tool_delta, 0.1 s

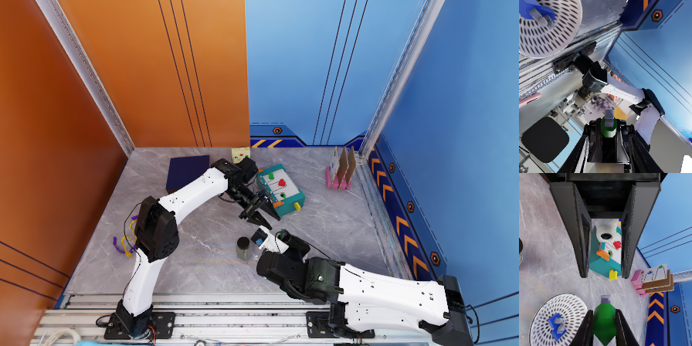R 72 666 328, -9 45 89, 58 -70 41, 19. L 39 666 375, 75 33 -57, 60 -70 38, 37. Camera 879, 0 76 65, 100 0 0

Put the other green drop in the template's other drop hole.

R500500500500500500491 L502500498500502500501
